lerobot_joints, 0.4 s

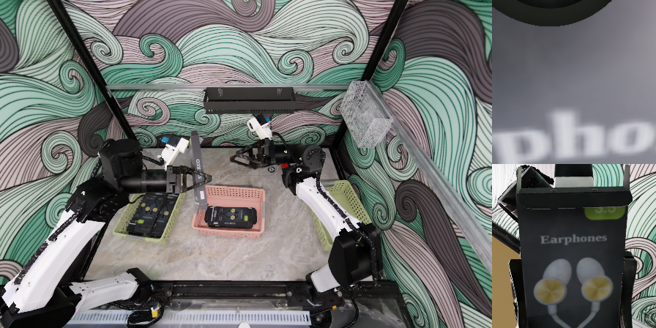R joints 20 87 73 61 -78 104, 247 -39 470, -21 97 15, 53 25 -81, 91. L joints -32 66 88 -39 45 -44, 184 42 452, 18 -96 -21, -52 -27 81, 70. Camera -133 -66 883, 65 1 -76, 0 -100 -1
{"right_j1.pos": 19.9, "right_j2.pos": 86.6, "right_j3.pos": 73.4, "right_j4.pos": 61.5, "right_j5.pos": -78.2, "right_j6.pos": 103.7, "right_grip.pos": 97, "left_j1.pos": -32.3, "left_j2.pos": 65.7, "left_j3.pos": 87.7, "left_j4.pos": -39.4, "left_j5.pos": 45.3, "left_j6.pos": -43.6, "left_grip.pos": 74}

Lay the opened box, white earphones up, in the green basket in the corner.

{"right_j1.pos": 19.8, "right_j2.pos": 86.9, "right_j3.pos": 73.6, "right_j4.pos": 62.4, "right_j5.pos": -76.9, "right_j6.pos": 104.6, "right_grip.pos": 98, "left_j1.pos": -32.4, "left_j2.pos": 65.5, "left_j3.pos": 87.6, "left_j4.pos": -40.1, "left_j5.pos": 46.5, "left_j6.pos": -42.4, "left_grip.pos": 70}
